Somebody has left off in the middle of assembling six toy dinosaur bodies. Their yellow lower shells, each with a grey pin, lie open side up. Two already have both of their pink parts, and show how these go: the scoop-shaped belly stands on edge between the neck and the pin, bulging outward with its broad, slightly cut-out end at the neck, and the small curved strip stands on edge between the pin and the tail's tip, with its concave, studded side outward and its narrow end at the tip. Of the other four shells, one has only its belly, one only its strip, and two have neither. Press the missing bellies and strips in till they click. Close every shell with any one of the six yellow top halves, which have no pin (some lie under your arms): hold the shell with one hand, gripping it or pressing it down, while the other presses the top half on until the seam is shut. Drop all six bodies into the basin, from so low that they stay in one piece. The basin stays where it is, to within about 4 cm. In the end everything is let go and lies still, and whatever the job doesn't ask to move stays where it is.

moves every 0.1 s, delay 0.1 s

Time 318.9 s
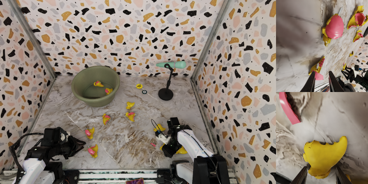C549 R549718323491599494574511566049 L430706329556572540549432554023

L502502496497500499500
L501502497
L500501498
hold
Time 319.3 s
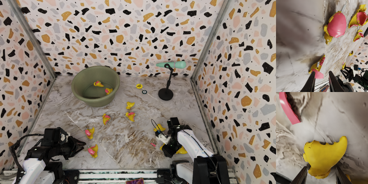C549 R549718323491599494574511566049 L431706328557572539548432556023

hold
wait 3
L495502507503498505500
L490504513505495510500
L493506515508497514500
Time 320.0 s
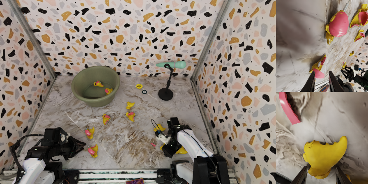C549 R549718323491599494574511566049 L431707328556573538549433556023

L496507516511498517500
L499507515511499515500
L499506516510497512500
L498505517508494507500
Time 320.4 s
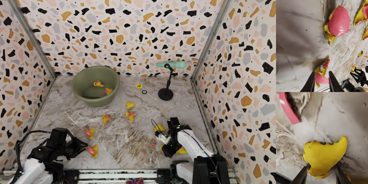C549 R549718323491599494574511566049 L433710328549578539561437549023

L499506516507494504500
L500507512505495503500
L502506510504496502500
L502503509504497502500
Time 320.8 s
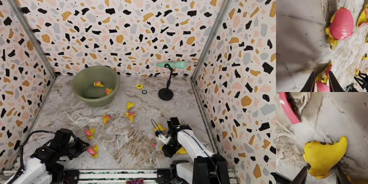C549 R549718323491599494574511566049 L434713329546579541563439548023

L500503509504497501500
L498500509504496501500
L498499509504496501500
L498498509504497501500
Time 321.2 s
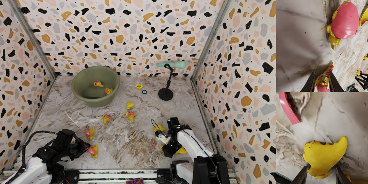C549 R549718323491599494574511566049 L435714329546579540563439549023

L498498508504497501500
L497498508504497501500
L497498508504497501500
L498498507503498501500
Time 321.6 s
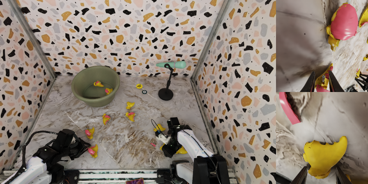C549 R549718323491599494574511566049 L434714330545579541562439549023

L499498505503498501500
L499499503
hold
hold
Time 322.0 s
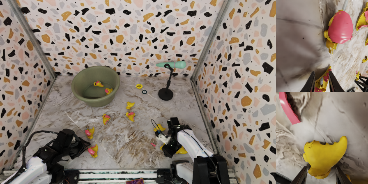C549 R549718323491599494574511566049 L434714332544579544562438548023

hold
hold
hold
hold
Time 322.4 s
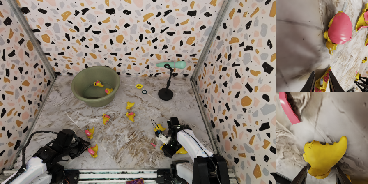C549 R549718323491599494574511566049 L434714332543578545562438548023

hold
R500500500499500500460 L500500499499501500478
R500500500499500500460 L500500499499501500478
R500500500499500500470 L500500499499501500493
R500500500499500500470
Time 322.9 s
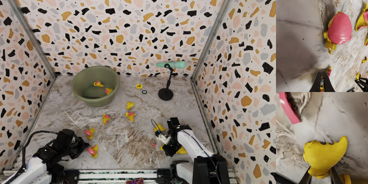C549 R549718323491599494574511566031 L434714332543578545562438548004

R500500500500500500470
hold
R500496497498501500490 L499499497498500501497
R500492492496502500490 L497498495497499501497
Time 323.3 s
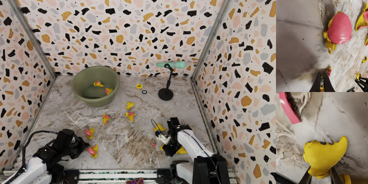C549 R549718323491599494574511566031 L434714332544578545562438548004

R496484497497505502490 L500485503500497500497
R491477503500508503490 L502473512504495498497
R472472517502510507490 L517465524506495497497
R455472524503512511490 L531463532506495496497
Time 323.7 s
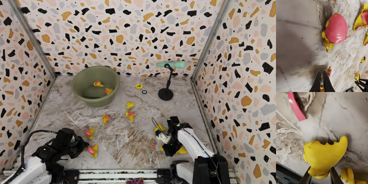C549 R547714322489599491577514562031 L434710333543578545561438549004

R434474526498513515490 L551473538503496497497
R422476527494514517490 L564479545503495497497
R414477530491515517490 L574484549505495496497
R411476534490515517490 L579486551507494494497
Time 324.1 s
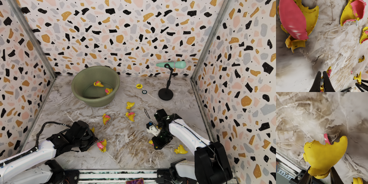C549 R528707328478597486578526557031 L449708339541583538566444550004

R413478537490514516490 L577489546509494492497
R416481538491512515490 L574493541509495492497
R433492530494509512490 L553500529507495493497
R448501522496507509490 L535506520505496495497
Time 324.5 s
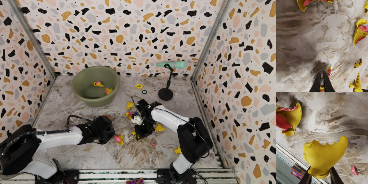C549 R505703337467592478579539546031 L470711348542582538567444549004

R468505511498504506490 L517505513504496496497
R479505507499502504490 L509504509503496498497
R486500508502501504490 L503502505502496499497
R489496509503501505490 L500502503502496501497
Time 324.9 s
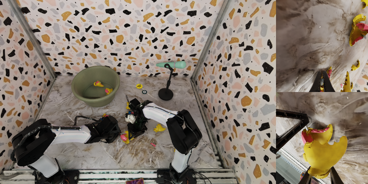C549 R494707340464589473580545540031 L479714352545580541564440548004

R490494509504501505490 L498502502501497501497
R490494509504501505490 L498502502501497501497
R491494508503500504490 L498502502501497501497
R492494508503500504490 L499502501
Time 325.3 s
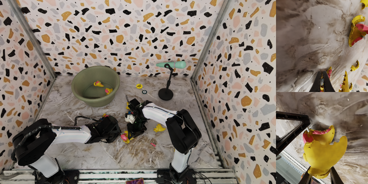C549 R494707340463589474580545539031 L479714353545579542563439548004

R493495507503500504490 L498502501
R495497505502500503490 L498502500
R497498503 L498502500
R499498501 L498502500
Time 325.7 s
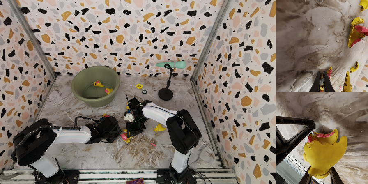C549 R492706342460588475579547540031 L479714353544579543562439548004

L499502499
L499502499
L499502499
R498500502503501501490 L499502499
R496501502505502503490 L499502499
R497505498504501503490 L499502499
